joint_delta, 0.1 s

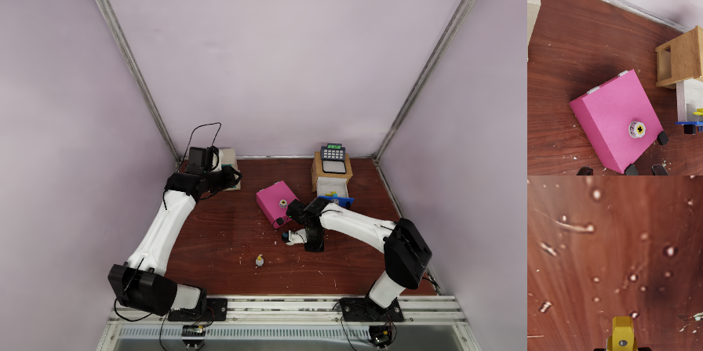R joints 48 97 71 -70 5 -38, 199 -120 74, -3 -14 -99, 99 -12 -1, 16. L joints -12 80 85 -47 19 -30, 368 174 289, 61 -46 -65, -4 -83 55, 35. Camera -112 59 873, 64 1 -77, 0 -100 -2

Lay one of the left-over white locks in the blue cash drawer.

R382495607445475554484 L500500500500500500501
